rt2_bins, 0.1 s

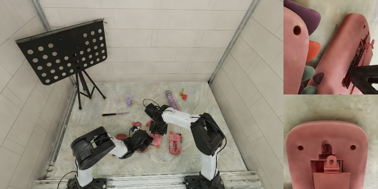R 276 -80 42, -1 -1 -100, -25 -97 1, 23. L 244 -42 33, 46 -65 -60, 34 -49 80, 0. Camera -106 53 902, 63 -4 -78, -3 -100 3

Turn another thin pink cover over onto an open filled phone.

0 128 128 128 128 128 128 255 128 128 128 128 128 128 255
